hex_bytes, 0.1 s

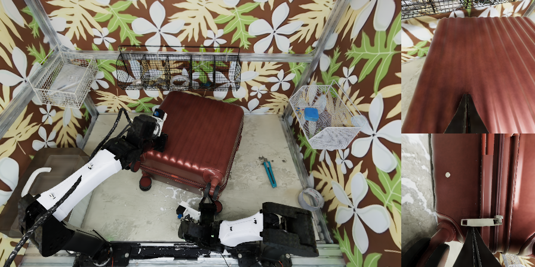R 34 802 309, 3 24 97, 4 -97 24, 0. L -143 640 492, 28 63 72, 93 1 -37, 0. Camera 899, 1 79 62, 100 -1 0

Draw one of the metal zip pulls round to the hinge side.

8167FB8058087F77FFFFF800800800800800800FE6
